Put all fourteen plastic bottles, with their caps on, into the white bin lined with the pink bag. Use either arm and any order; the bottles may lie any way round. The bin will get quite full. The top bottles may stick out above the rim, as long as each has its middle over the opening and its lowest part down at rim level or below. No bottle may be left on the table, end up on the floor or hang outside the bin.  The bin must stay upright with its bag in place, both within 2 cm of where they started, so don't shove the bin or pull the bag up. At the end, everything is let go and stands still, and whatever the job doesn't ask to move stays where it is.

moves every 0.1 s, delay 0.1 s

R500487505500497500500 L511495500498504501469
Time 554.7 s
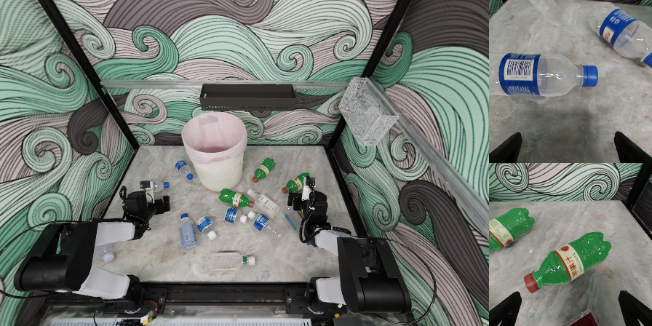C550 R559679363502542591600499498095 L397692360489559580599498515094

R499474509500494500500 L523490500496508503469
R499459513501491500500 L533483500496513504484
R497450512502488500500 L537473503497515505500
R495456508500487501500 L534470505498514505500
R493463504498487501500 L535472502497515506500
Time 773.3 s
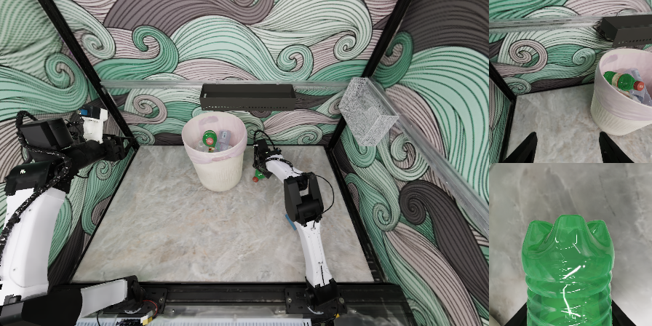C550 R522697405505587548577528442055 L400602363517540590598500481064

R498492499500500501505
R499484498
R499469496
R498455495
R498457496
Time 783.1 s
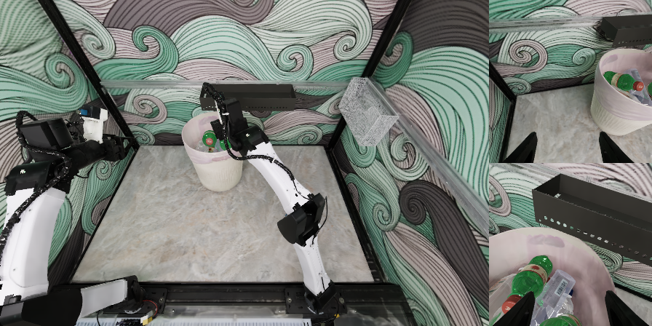C550 R478613399473540587592483536069 L400602363517540590598500481064

R499504501
R500504501
R500504501
R499503501
R499502501
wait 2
R508491496
R517482490500500501500
R526476482499499501500
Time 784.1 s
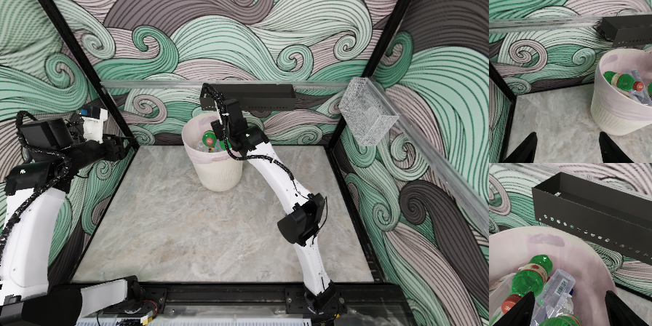C550 R478614399472541587591483537069 L400602363517540590598500481064

R536469474
R534467474499500501500
R536467469499499501511
R535476467498498500511
R531488470496498499506
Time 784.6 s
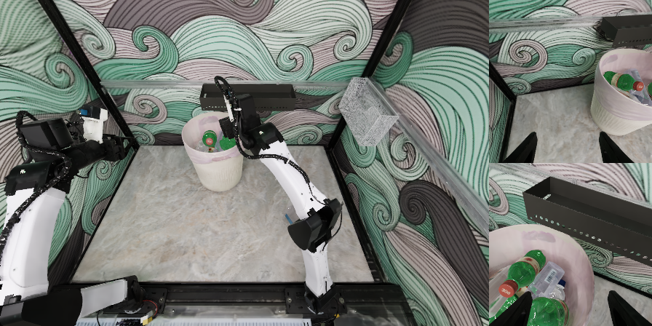C550 R489607393472543586591484538079 L400602363517540590598500481064

R533493469496499498500
R534496468495499498500
R531500469495499497500
R532501469495499497500
R532505467495498497500
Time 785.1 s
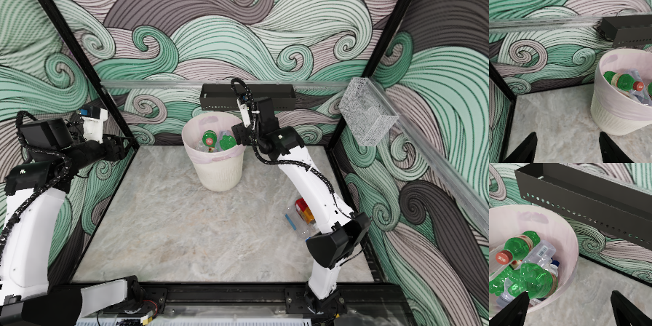C550 R500608384473548583591484538080 L400602363517540590598500481064

R530509468495498497500
R531512468495499497500
R530512467495499497500
R531516466494498497500
R523508474496498498500
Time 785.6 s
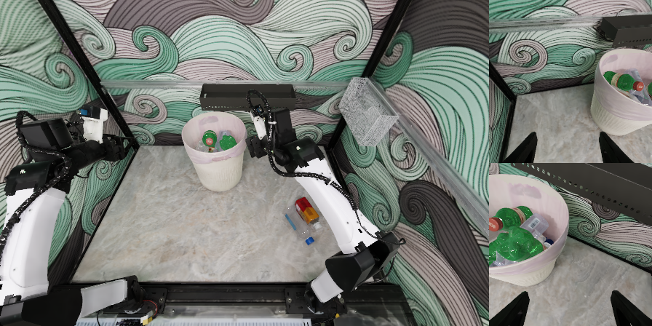C550 R512615374475556579590483540080 L400602363517540590598500481064

R523511473496498497500
R523515472496498497500
R528523467494499496500
R521513474496499498500
R520512474497499498500
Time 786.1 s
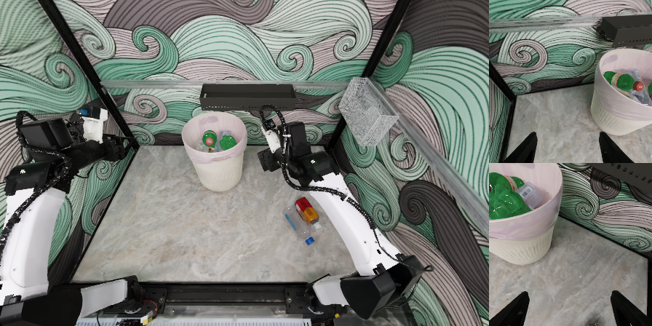C550 R521622365478561576589481541080 L400602363517540590598500481064

R521517472496498498500
R527525468495499497500
R520515475497499498500
R518514475497498498500
R518518473496498497500
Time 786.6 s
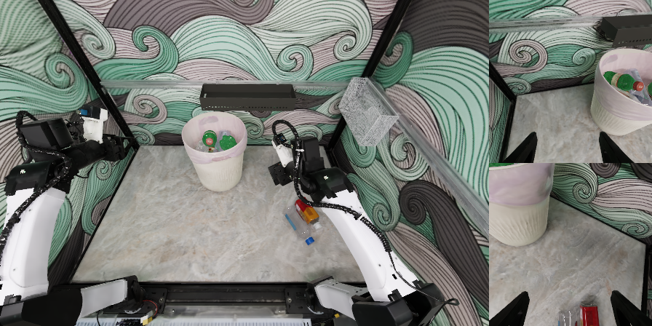C550 R529629357479565573588480542080 L400602363517540590598500481064

R524527468494499497500
R517519474496499498500
R517519474496499498500
R517523472495498497500
R522530468494499497500
